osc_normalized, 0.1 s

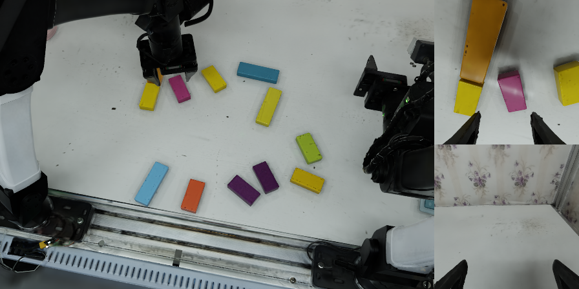R 363 -306 130, 98 -3 -18, -3 -100 0, 91. L 315 115 56, 0 0 -100, 35 -94 0, 54. Camera -131 -61 720, 43 8 -90, 18 -98 0

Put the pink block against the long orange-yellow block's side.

[0.000, 0.000, 0.000, 0.000, 0.000, 0.000, -1.00, 0.004, -0.012, -0.007, -0.003, 0.000, 0.028, -0.19]
